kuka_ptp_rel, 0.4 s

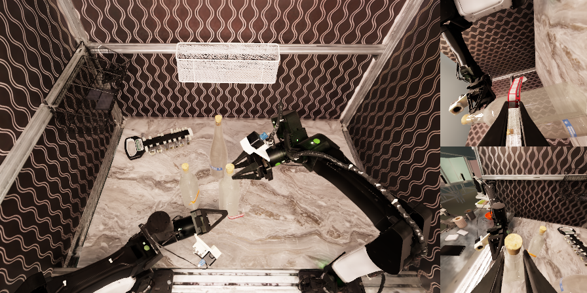R joints 33 89 85 -42 -70 -42, 218 15 345, -29 92 -24, 96 30 -3, 29. L joints -49 42 7 36 21 106, 147 47 220, 35 -94 1, 27 9 -96, 18. Camera -125 54 892, 62 0 -79, 1 -100 0

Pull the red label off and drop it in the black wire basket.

R: PTP_REL {A1 0.33, A2 -0.12, A3 -0.27, A4 0.58, A5 -0.49, A6 0.19}
R: GRIP(0.0)
L: PTP_REL {A1 -5.75, A2 -6.47, A3 -0.47, A4 -5.74, A5 -5.91, A6 0.47}
L: GRIP(3.0)
